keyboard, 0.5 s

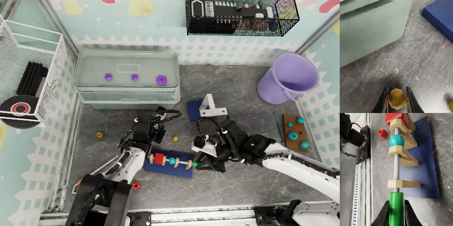R 157 664 75, -70 66 -29, 13 51 85, 19. L -2 719 257, 34 70 63, 88 0 -47, 21. Camera 750, 6 91 40, 100 -7 0

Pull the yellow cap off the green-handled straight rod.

R> x19 L> f11 x21
